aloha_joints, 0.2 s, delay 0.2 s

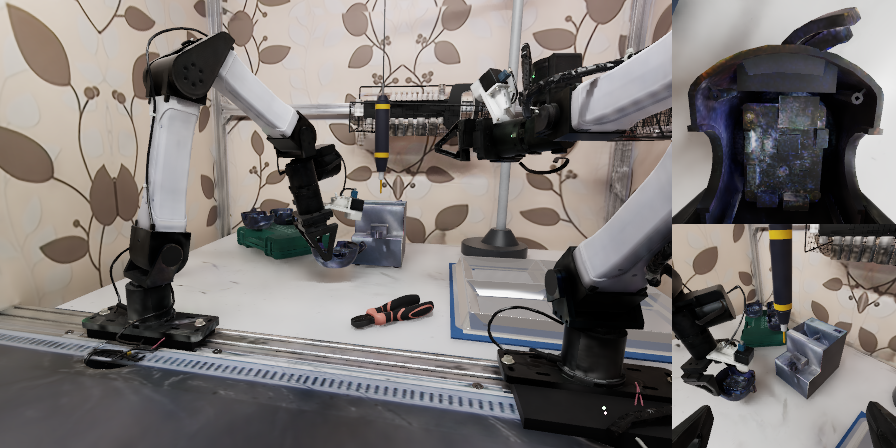R joints 11 46 34 2 -34 -5, 274 -155 289, 69 71 -14, 72 -69 -2, 97. L joints -28 101 68 -46 6 30, 310 118 73, 13 -21 -97, -85 -53 0, 76. Camera -508 -114 287, 96 23 -18, 24 -97 0
[-0.492, 1.758, 1.194, -0.806, 0.108, 0.518, 0.78, 0.191, 0.802, 0.597, 0.036, -0.601, -0.083, 1.00]

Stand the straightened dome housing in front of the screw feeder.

[-0.491, 1.762, 1.191, -0.810, 0.117, 0.517, 0.64, 0.191, 0.802, 0.597, 0.036, -0.601, -0.083, 1.00]
